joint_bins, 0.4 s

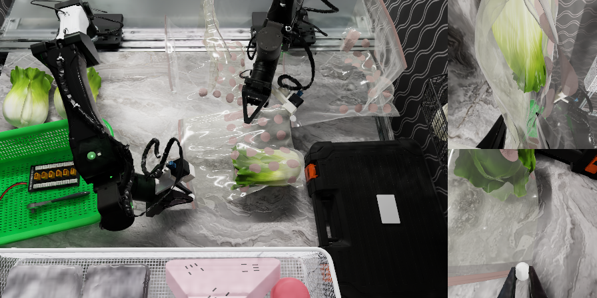R joints 21 159 145 -49 -47 -74, 519 28 47, 2 79 -61, 96 16 24, 14. L joints -23 93 10 65 -4 -89, 332 180 80, 90 -30 -32, 29 -15 95, 35. Camera 677 113 716, -38 0 -92, 1 100 0

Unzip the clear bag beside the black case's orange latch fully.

127 130 131 125 131 127 110 131 128 127 130 135 129 68
